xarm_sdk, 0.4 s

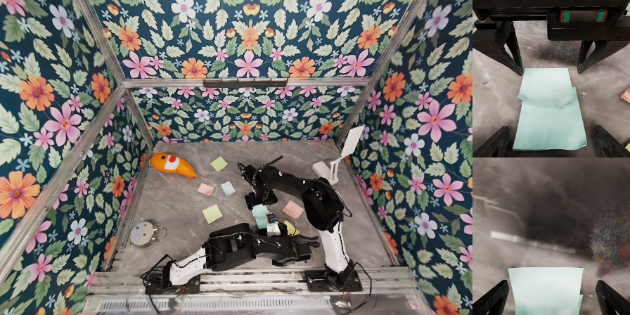R 304 -51 22, -3 -2 -100, 25 -97 2, 90. L 213 -74 23, 87 17 -47, 20 -98 2, 89. Camera -122 62 893, 64 0 -77, -1 -100 -1
right.set_servo_cartesian([304.4, -51.3, 21.5, 179.0, 2.0, 14.3])
right.set_gripper_position(812)
left.set_servo_cartesian([212.5, -73.6, 23.0, 177.0, -62.0, 14.4])
left.set_gripper_position(803)

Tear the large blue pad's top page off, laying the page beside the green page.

right.set_servo_cartesian([300.1, -48.3, 16.9, 180.0, 0.2, 13.4])
right.set_gripper_position(814)
left.set_servo_cartesian([211.6, -72.1, 10.5, 179.9, -61.8, 11.9])
left.set_gripper_position(814)
